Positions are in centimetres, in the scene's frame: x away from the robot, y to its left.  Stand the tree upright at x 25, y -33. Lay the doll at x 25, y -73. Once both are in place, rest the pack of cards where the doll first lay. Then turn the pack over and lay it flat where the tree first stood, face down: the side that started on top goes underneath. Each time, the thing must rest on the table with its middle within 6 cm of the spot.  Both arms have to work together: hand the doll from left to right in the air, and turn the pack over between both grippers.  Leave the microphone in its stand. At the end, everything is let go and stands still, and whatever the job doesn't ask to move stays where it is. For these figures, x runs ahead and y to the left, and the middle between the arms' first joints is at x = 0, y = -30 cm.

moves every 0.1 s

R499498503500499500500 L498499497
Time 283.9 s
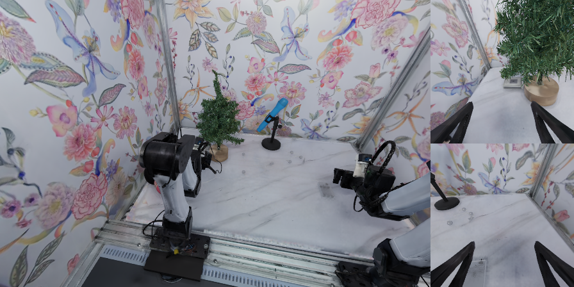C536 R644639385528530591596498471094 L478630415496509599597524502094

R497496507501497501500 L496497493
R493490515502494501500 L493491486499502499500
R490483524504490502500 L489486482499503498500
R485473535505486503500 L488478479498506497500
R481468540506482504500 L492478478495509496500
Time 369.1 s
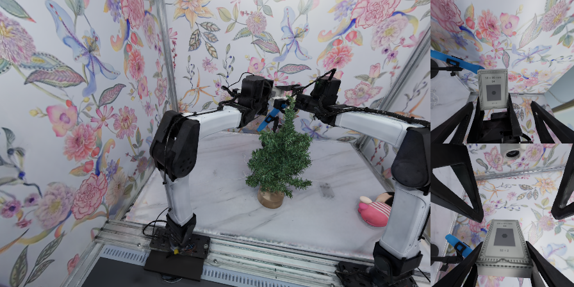C536 R564571432437506578505401512064 L555564426552501585501400501093

R502483491494501512490 L493501489
R502483491483500526490 L493504490
R502482490471500541490 L494506491498498501500
R501483490461501553490 L496508493
R501483490455501559490 L497507495
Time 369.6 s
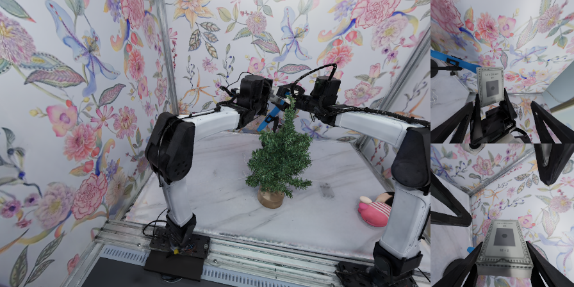C536 R564571432437506578541418539064 L553563423551500586500400500093

R501483490453501562490 L497508496
R501482490452501564490 L497508497
R502482490451501564490 L497508496
R501482490451501565490 L498506497
R501482490451501565490 L499504498
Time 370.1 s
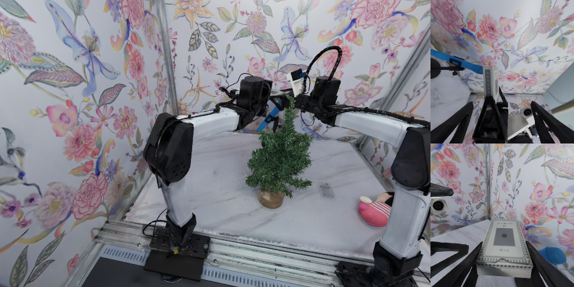C536 R564571432437506578578499563064 L552564422551501586501400501093

R501482490451501565490 L500503499
R502482490451501565490 L500503500
R502482490451501564490 L500502500
R501482490451500564490
R501482490451500564490
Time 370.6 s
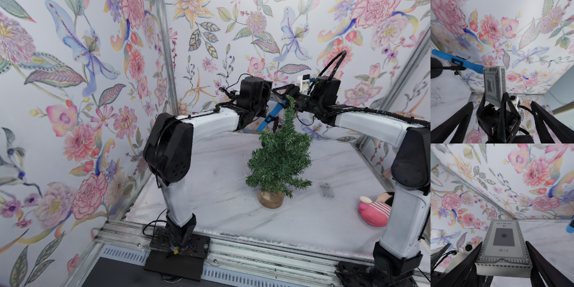C536 R564571432437506578547583531064 L552565422551503586502400502093

R501482490458500556490
R502482490466500547490
R502482491479500531490
R502482491489500519490
R502483490496500510490
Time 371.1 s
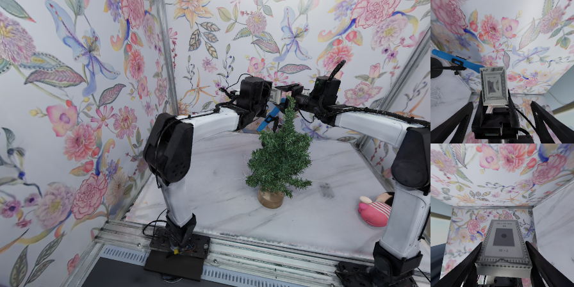C536 R564571432437506578504600495064 L552565422551503586502400502093

R501483490500499505490
R502482490502499503490
R501482490503499502490
R501484491504499501490
R501488494503500500490
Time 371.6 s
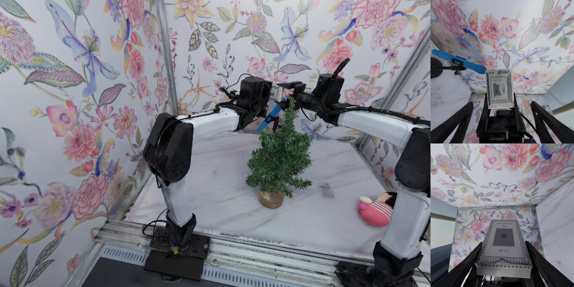C536 R565567430437504578500600496064 L552565422551503586502400502093

R500496497
hold
R499504502
R499502501
hold
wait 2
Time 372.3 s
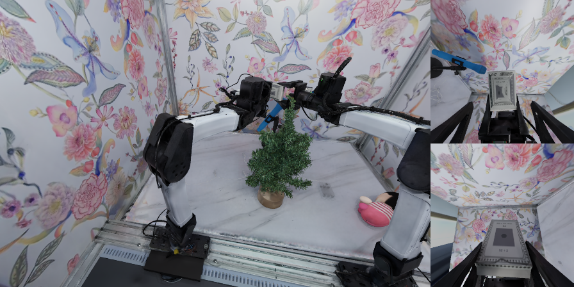C536 R565566429437503578500600496064 L552565422551503586502400502093

hold
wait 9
L504500504
L507500509499501499500
L512499517499501498500
L517499523498501497500
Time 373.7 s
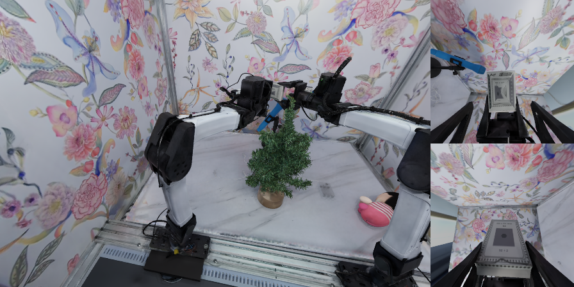C536 R565566429437503578501600497064 L554564423551502586500400502093

L519501524498502498500
L515503522498502498500
L512503519
L511502516
L511502514
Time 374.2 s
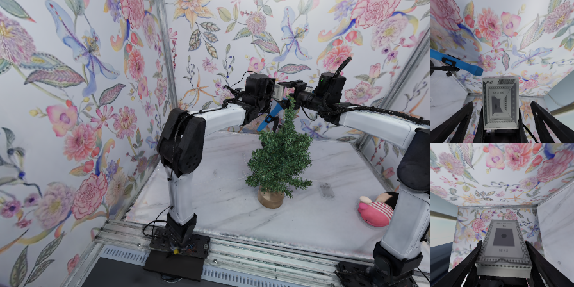C536 R565566429437503578501600497064 L558564430551502586498400503093

L510502514
L509503513
L509504513
L509505513
L508506512
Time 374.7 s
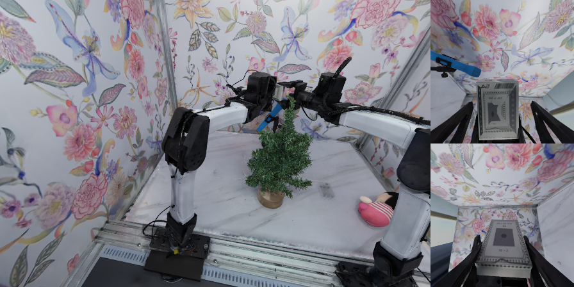C536 R565566429437503578501600497064 L560563432551501586498400502093

L506506510
L505506508
L505506507
L505505507
L505506507
L504506505
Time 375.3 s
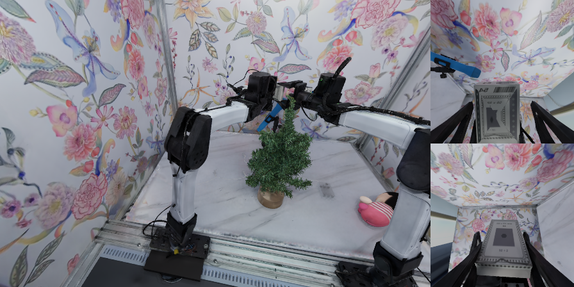C536 R565566430437503578501600497064 L561564434552502586498400503093

L503505503
L501502501
L500499500499500500460
L500498500500500500460
L500499500500500500460
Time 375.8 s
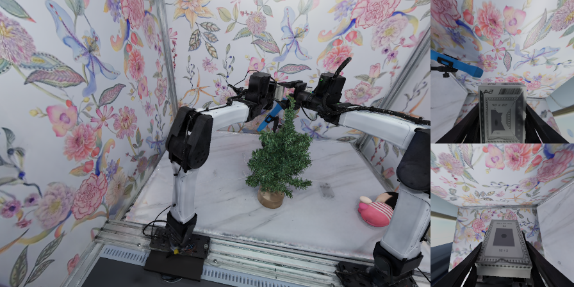C536 R565566430437503578501600497064 L562565434552504585499400505063

L500498500500500499460
L500498500500500499460
L500498500500500500460
hold
hold
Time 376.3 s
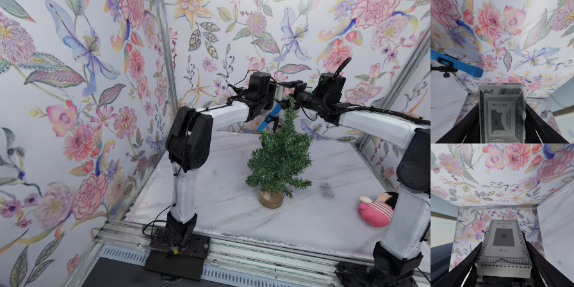C536 R565566430437503578500600496064 L562565434552504585499400505063

hold
hold
R500500500500500500531
R500500500500500500531
R500500500500500500527
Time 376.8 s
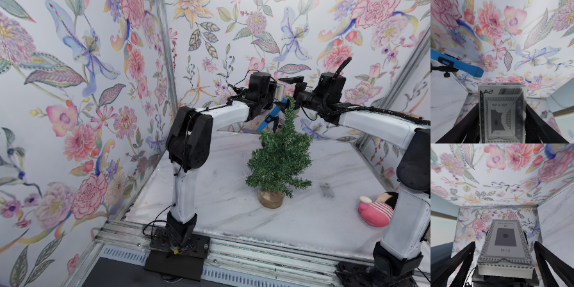C536 R565565430437502578500600497093 L562565434552504585499400506063

hold
R500502500 L499498500
R500502500 L500498500
R500502500 L499498500
R503502497 L499498500
R506502493 L499498500
R514502486 L496498502
R522503478 L492499504
R533497473 L486504508500498503490
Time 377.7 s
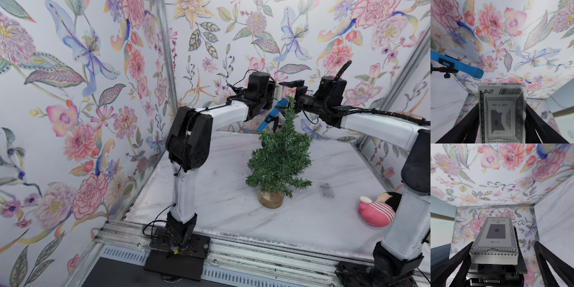C536 R567569427437505578501600494093 L560565435552505585499400506063

R543488473 L483509509499498506490
R534487480503499501500 L486509507499498505490
R529491485503498501500 L483518507498497511490
R527496489502497500500 L481526507496497515490
R523501490500497500500 L478536508494496521490
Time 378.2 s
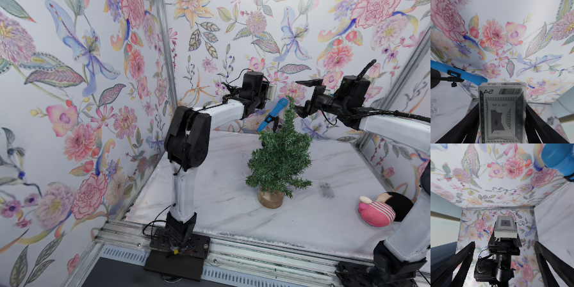C536 R581567423438503579500600496093 L554568440547509588506400507063

R521498490 L475543509492494525490
R512496489 L474548506491494528490
R505496489 L474550505491494530490
R502496490 L472550504490494531490
R502498491 L469551504490494531490
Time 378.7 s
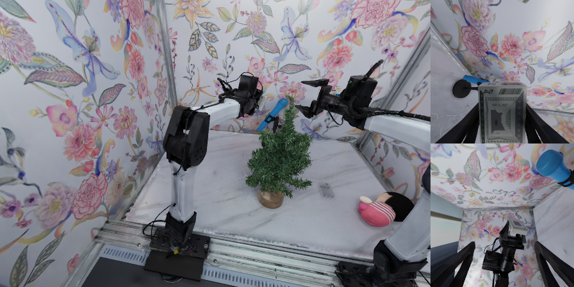C536 R585566423438503578500600496093 L545581443538528588533407515063

R501498491 L468550502489495531490
R502498491 L466548501489495531490
R501497493 L465546498488496531490
R501496495 L465544497488497531490
R502498498 L466542497488499531490
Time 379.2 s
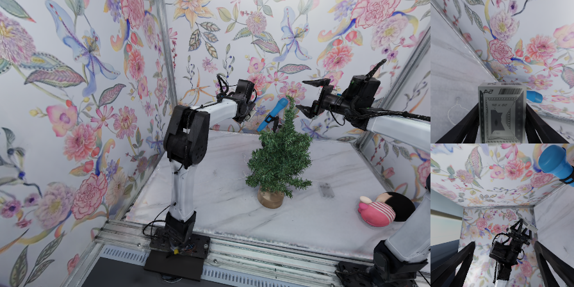C536 R584565420437502577500600497093 L535595444523548585560424527063

R502501500 L467541497488500531490
R502503501 L469541499488503530490
R501502501 L471542500487506529490
L474543502486509528490
L476543503485511526490
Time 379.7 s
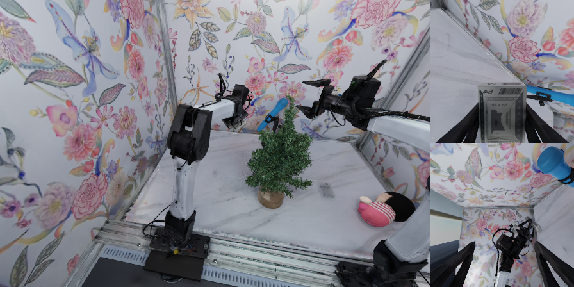C536 R585566420437503577500600497093 L525608446510563577581449531063

L480544501484514525490
L482545499483516523490
L482546496482518522490
L481546495482518521490
L480546493481519519490
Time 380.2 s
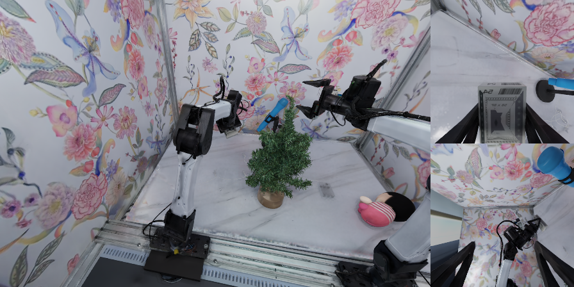C536 R585566420437503577500600497093 L518623449506577564594475522063

L480546492481520518490
L480546490480521517490
L479546488480521516490
L481547486480521514490
L482547484481520512490
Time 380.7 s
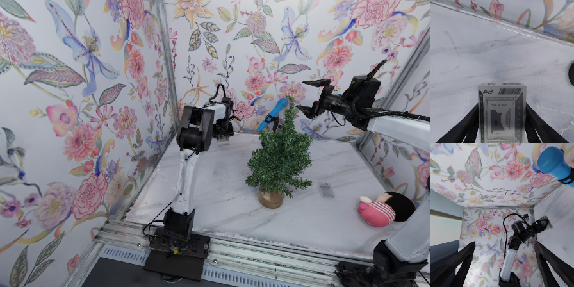C536 R585566420437503577500600497093 L511638450504588547600493504063

L485548484483517510490
L489545484486514508490
L493536485489510506490
L495532485491507504490
L496531486492505503490
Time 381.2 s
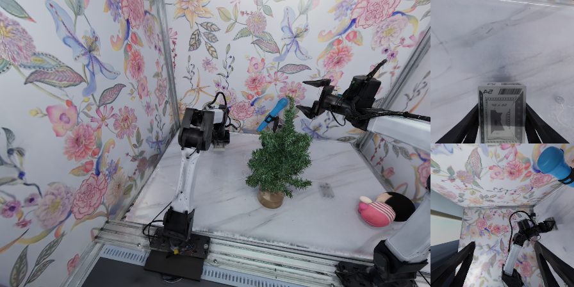C536 R585566420437503577500600497093 L508649450504592539600499491063

L495532486493503503490
L495532486493502503490
L495527486493502503490
L495524488494502503490
L495522488494501503490
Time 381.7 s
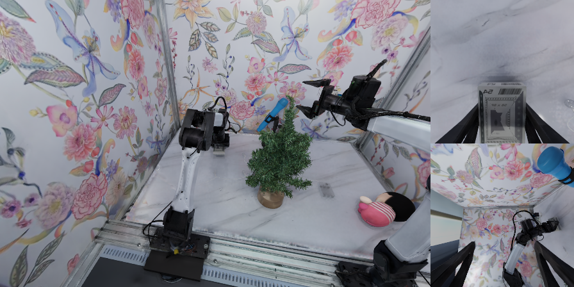C536 R585566420437503577500600497093 L508654450505592538599499490063

L495524487494501503490
L494525486493501503490
L494525485493501503490
L494523485493501503490
L494520485493501503490
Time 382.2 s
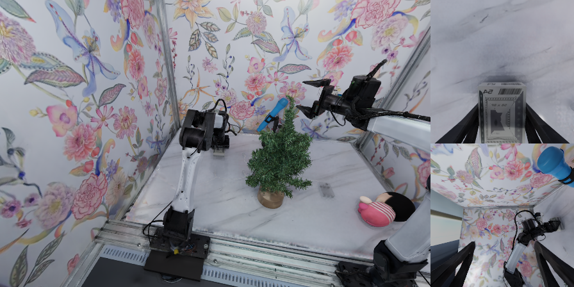C536 R585566420437503577500600497093 L508657450505592538599499489063

L495518485493501503490
L495517485493501503490
L495517485493501503490
L494517485493501503490
L495515486493501503490
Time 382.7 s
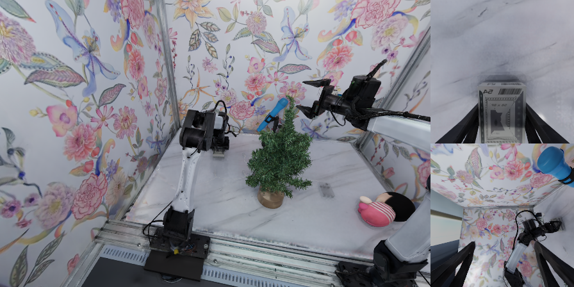C536 R585566420437503577500600497093 L507659448504593536599500489063

L496511489495500502518
L497505493497500501518
L498502495498500501517
L498500497
L499499499
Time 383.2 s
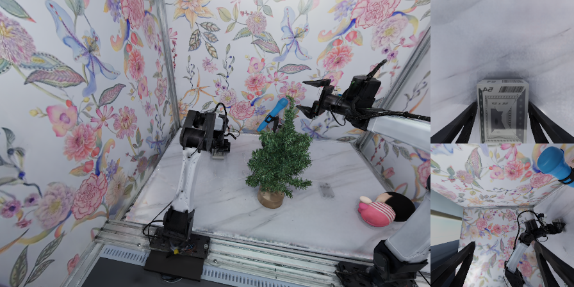C536 R585566420437503577500600497093 L507662446503594533599501488080

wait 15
L500495499
L500492498
L500482494
L499472490
L499457486
L500445485
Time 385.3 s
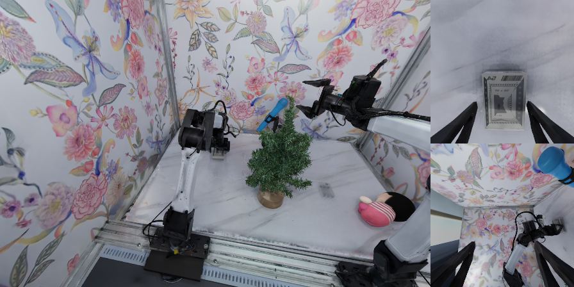C536 R585565420437502577500600497093 L506656443502595531599501488080

L501442484
L502446484
L502458487
L502468490
L503479494
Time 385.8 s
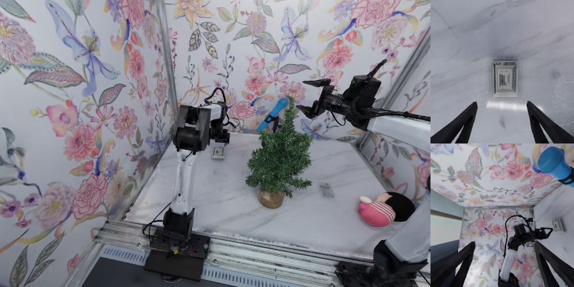C536 R585565420437502577500600497093 L504641438502595531599502488080

L504485497
L504487500
L505487502503499499500
L505487503504499498500
L505486504504499498500
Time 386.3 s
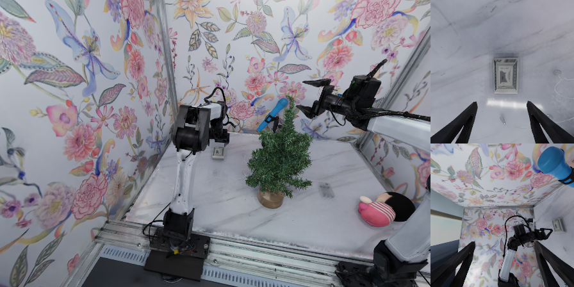C536 R585565420437502577500600497093 L504641437502596530599502489080

L505488503504500499500
L505490503503500499500
L504494502
L502498502
hold
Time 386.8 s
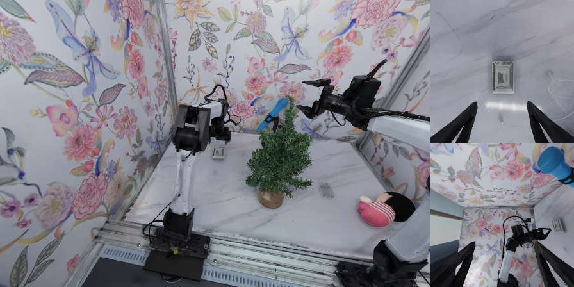C536 R585565420437502577500600497093 L505638438503595532599501489080

hold
hold
hold
hold
hold
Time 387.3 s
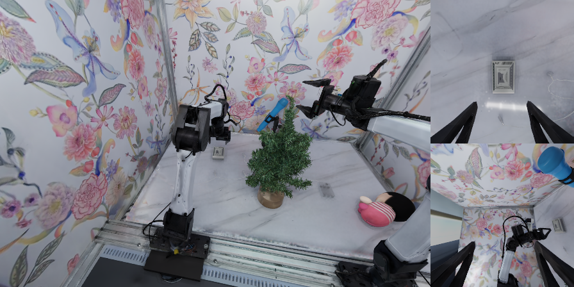C536 R585565420437502577500600497093 L505638438503595532599501489080

hold
hold
hold
hold
hold
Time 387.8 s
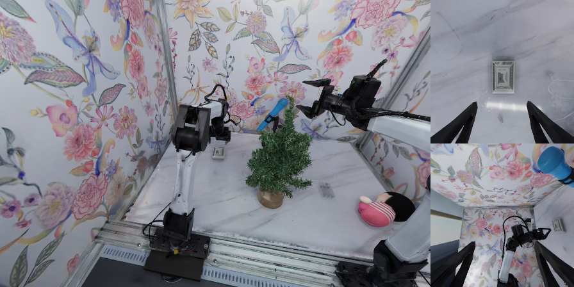C536 R585565420437502577500600497093 L505638438503595532599501489080

done
